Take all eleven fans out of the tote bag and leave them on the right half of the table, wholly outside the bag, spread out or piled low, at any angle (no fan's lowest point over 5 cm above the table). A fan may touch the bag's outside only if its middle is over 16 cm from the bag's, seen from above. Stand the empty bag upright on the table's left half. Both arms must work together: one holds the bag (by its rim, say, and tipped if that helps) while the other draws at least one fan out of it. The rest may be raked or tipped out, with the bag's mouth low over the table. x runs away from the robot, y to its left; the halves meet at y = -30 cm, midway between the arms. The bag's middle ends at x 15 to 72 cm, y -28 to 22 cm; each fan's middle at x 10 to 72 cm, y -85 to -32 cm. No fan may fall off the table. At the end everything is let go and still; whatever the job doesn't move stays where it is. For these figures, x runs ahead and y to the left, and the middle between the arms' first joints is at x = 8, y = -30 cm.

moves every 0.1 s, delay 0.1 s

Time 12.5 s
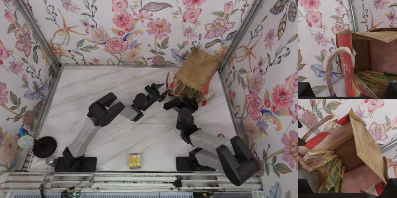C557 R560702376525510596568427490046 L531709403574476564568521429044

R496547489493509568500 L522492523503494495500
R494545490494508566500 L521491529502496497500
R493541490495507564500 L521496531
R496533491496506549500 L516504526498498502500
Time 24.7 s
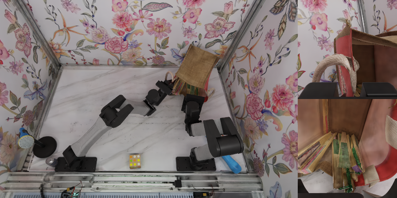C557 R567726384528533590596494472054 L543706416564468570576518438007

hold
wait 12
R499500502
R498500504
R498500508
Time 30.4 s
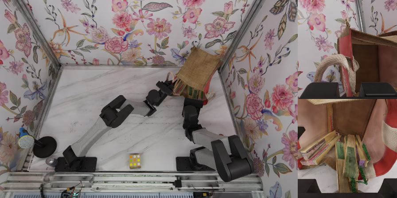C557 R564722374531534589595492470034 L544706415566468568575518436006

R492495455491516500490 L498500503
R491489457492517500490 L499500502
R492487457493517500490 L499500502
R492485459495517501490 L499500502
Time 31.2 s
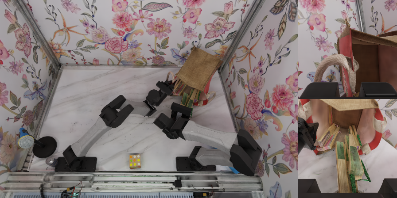C557 R545713354543543579589493455034 L544706415566468568575518436006

R496517470497504503490
R496524472496503503490
R495528472496502504490
R497530473495501502490
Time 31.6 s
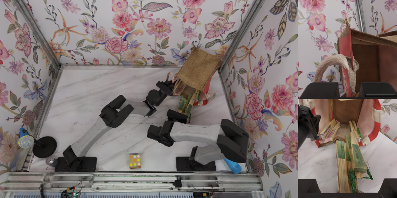C557 R541718347543544579589493455034 L544706415566468568575518436006

R498529474495501502490
R501521479495501501490
R502515484495501500490
R504510487495503501490
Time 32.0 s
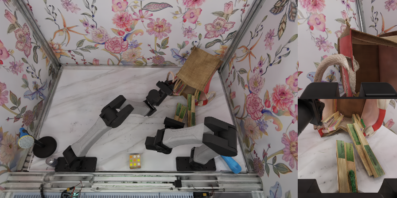C557 R538725342540543581591493459034 L544706415566468568575518436006

R504509489495503501490
R504508490494503501490
R505507490494503501490
R505507490494503501490
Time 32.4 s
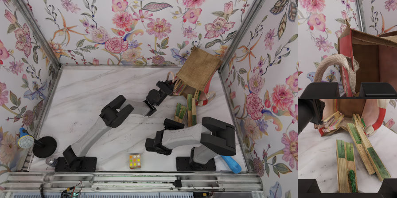C557 R538725341540543581591493459034 L544706415566468568575518436006

R505507490494503501490
R504507490494503501490
R504506491494503500490
R504505493496503500490
R503503496497502500490
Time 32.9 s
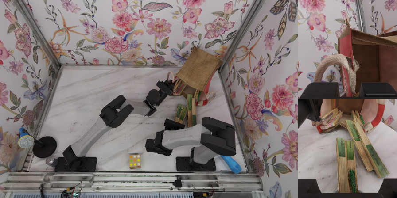C557 R539726340541546579590492458034 L544706415566468568575518436006

R501502498
hold
hold
hold
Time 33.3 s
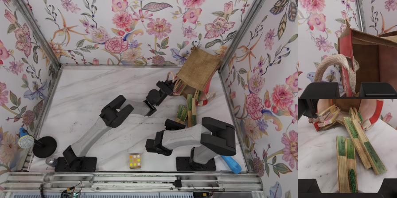C557 R539727339542548577590492457034 L544706415566468568575518436006

hold
R500499501500500500520
R499499501501500500520
R499499501501500500519
R499498502
R499497503
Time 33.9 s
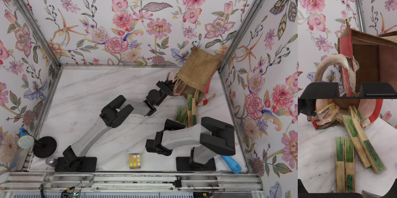C557 R540728338542549576589491456054 L545706415566468568575518436006

R499497503
R499497503
R499497503
R499497503 L502500502
R499498502 L505499504
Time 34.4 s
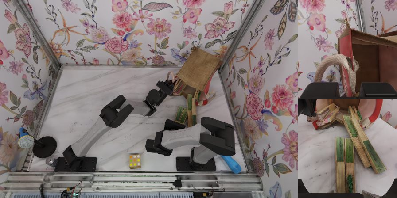C557 R540728338542549577589491456053 L545706415565468569575518437006

R501490502499495499500 L514498509
R503482501496490499500 L522501513
R508462501492482498500 L528500514499502500495
R514448502489474496500 L531497512499503501495
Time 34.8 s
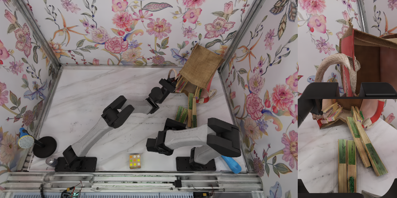C557 R539724339536550579592494461053 L548703419563467570577519439006

R528442506487477494500 L525481503503504508495
R536442508485480493500 L518465495506504514495
R542446511484486494500 L510454486511504520495
R541450513483487497500 L506442481514504524495
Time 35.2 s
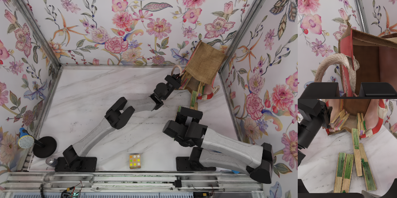C557 R550703342525557579595500470053 L553701423565470570576527441005

R540454513485489500500 L503440476517504526495
R536455513487488503500 L500444474519505527495
R536459509491489505500 L501451471521506527495
R539464506494491505500 L502452467522507526495
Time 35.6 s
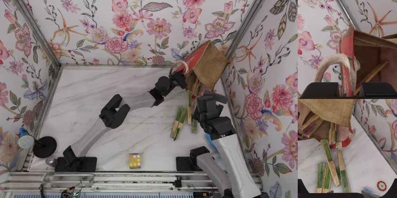C557 R573685345534568566590498456053 L552689419573483566562559448005

R544471500496495503500 L504453464522507525495
R547475495498499502500 L506452462523508525495
R536481495499498501500 L509452460524508524495
R526485498500497501500 L509451459525508523495
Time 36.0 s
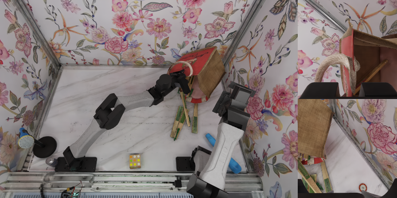C557 R591677343540570559583498445053 L552685413577493563541581458005

R507492502500492501500 L509451459526508522495
R499495502500492501500 L508451459527508521495
R494496502501493501500 L508452459527508520495
R495496501501495500500 L507453460528508520495
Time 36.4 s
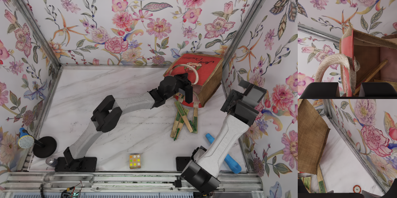C557 R596676343539572558584498446053 L555682404581505558513596473005

R496495501501496500500 L505455462527507517495
R497496501501496500500 L502458463527506514495
R497496500501497500500 L498462467525504509495
R498498500 L495464470524503504495
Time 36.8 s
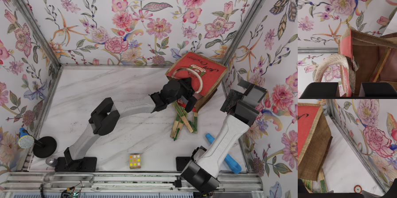C557 R595675343537572559586499448053 L558681394583513555489599494005

L493465475522502498495
L491467478521502493495
L492469483519502491495
L493471487517502490495
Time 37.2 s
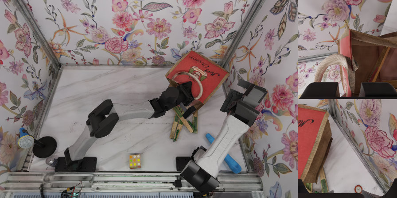C557 R595675343536572560586499450053 L557680388583508555483598510005

L496471492515502489495
L499469495513503488495
L501470498512503487495
L503476501511503487495
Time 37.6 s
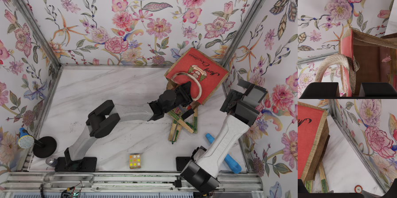C557 R595675343536572560586499450053 L555678387583501556486597519005

L504482503510503488495
L506485505510504488495
L506481504510504488495
L506477504510505487495
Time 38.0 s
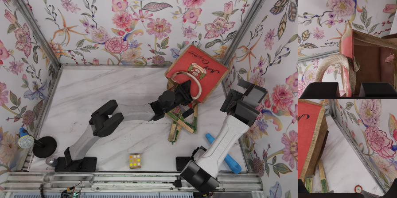C557 R595675343536572560586499450053 L556679390582494557490596524005

L507478503510505488495
L508480502510506489495
L509482501510506489495
L509482500511507489495
